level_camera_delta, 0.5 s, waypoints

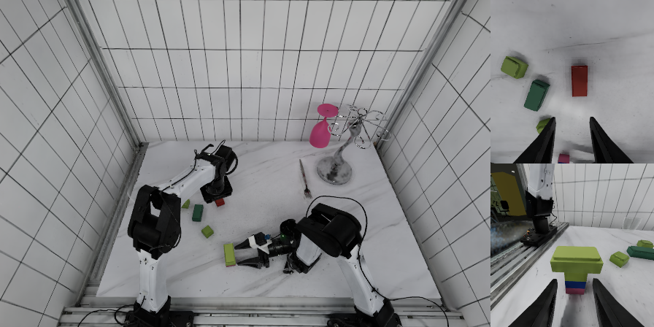R -19 846 315, -98 8 -19, -19 -1 98, 50. L -108 807 516, -6 98 17, 92 -1 40, 45. Camera 893, 0 76 64, 100 0 0

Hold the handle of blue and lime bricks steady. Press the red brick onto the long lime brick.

R484506500497501498499 L495525547505499498501
